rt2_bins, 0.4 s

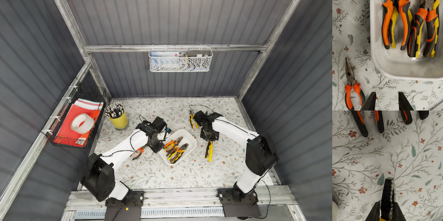R 303 -208 101, 13 -33 -93, -34 -90 27, 15. L 243 129 124, 13 -12 -98, -77 -64 -2, 27. Camera -89 76 884, 62 -1 -78, -2 -100 -1

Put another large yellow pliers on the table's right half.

0 134 98 121 106 134 155 255 132 81 124 130 125 119 176
